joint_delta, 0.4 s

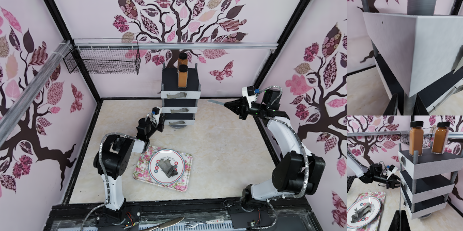R joints -14 86 73 -17 -83 -28, 365 -226 333, 34 94 -7, 94 -35 -3, 2. L joints -22 113 51 56 15 -1, 472 75 142, 80 -59 -12, -60 -80 2, 21. Camera -112 80 870, 62 -7 -78, -9 -100 2

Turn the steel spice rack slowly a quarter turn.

R500500500500500500498 L531504523498561503499
